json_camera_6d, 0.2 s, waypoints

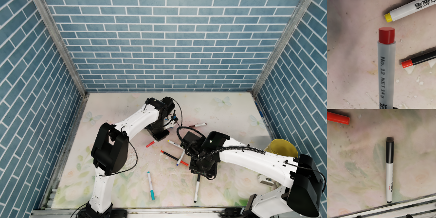R 152 268 755, -2 64 77, 96 23 -16, 39. L -28 145 889, -1 62 78, 62 62 -48, 9. Camera 880, 1 -63 -77
{"right": {"position": [0.152, 0.268, 0.755], "rotation": [0.275, -0.737, 0.618, 0.961, 0.226, -0.158], "gripper": 0.039}, "left": {"position": [-0.028, 0.145, 0.889], "rotation": [0.786, -0.482, 0.388, 0.619, 0.619, -0.484], "gripper": 0.009}}

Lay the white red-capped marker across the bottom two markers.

{"right": {"position": [0.162, 0.277, 0.748], "rotation": [0.258, -0.740, 0.622, 0.966, 0.202, -0.160], "gripper": 0.039}, "left": {"position": [0.018, 0.153, 0.885], "rotation": [0.549, -0.638, 0.540, 0.836, 0.423, -0.350], "gripper": 0.003}}
